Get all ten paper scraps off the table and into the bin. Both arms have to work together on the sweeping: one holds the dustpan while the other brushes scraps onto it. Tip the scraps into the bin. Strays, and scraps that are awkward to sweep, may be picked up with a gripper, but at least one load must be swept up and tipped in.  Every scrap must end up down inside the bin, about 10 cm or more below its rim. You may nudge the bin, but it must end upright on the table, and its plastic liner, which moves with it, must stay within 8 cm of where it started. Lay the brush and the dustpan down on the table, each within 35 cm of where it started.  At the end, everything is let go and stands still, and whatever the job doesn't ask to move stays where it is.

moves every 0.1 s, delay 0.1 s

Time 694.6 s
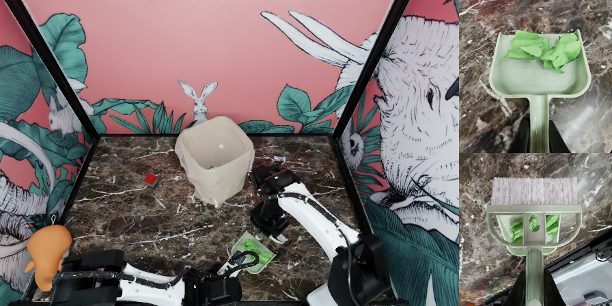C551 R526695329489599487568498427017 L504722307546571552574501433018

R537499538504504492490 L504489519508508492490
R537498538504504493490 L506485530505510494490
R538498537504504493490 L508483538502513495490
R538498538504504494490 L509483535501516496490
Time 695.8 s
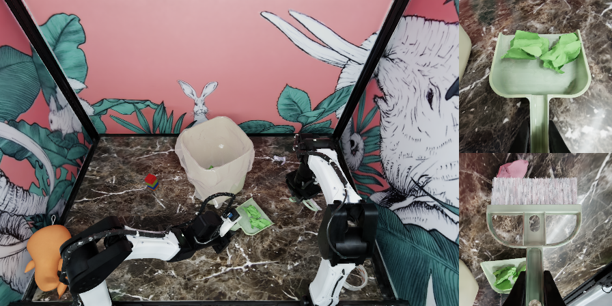C551 R559695362497600494548496413017 L502720344562567541555502416018

R533513539502506500490 L515503511495518504490
R532516540502506501490 L514502500494515507490
R530519539502506502490 L512502492492511510490
R523521530500504506490 L509503488493509508490
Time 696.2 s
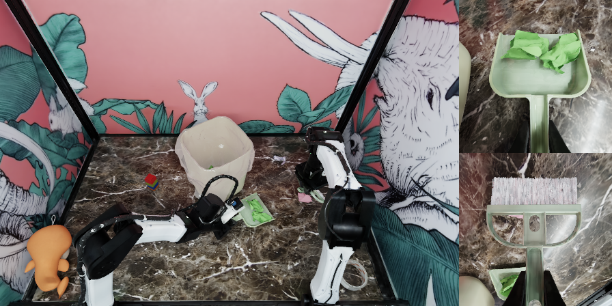C551 R569699372497600495541497409017 L505721352561572534547502412018

R517521522499502510490 L506504486494508505490
R510517514498500511490 L504504485495507503490
R506514509498499510490 L506502487496506501490
R496508504500499507490 L506501488497506500490
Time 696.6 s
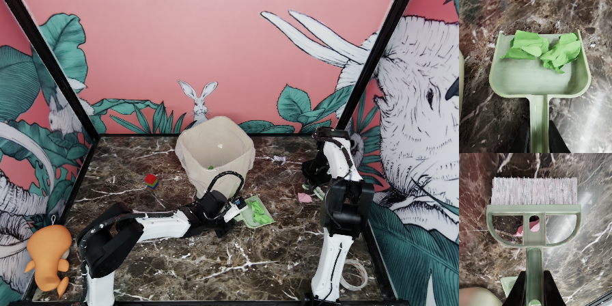C551 R573705376489599492539497408017 L505722351558575531546502411018

R489505500501499505490 L506501488497506500490
R480504495501499503490 L506501489497505500490
R473502493 L504501492498504500490
R462498489500500506490 L502501496
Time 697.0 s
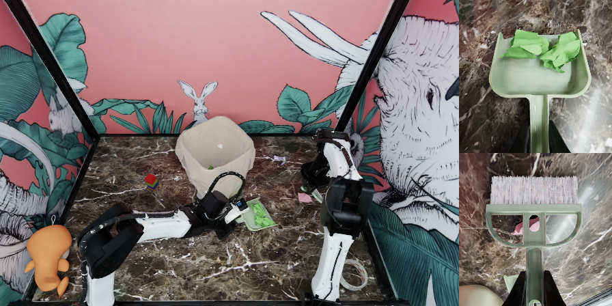C551 R571707375486599491540497408017 L506722349559576528542500409018

R457494489498501511490 L501501498
R470493495499502511490
R469491491497503514490
R464489486495502517490
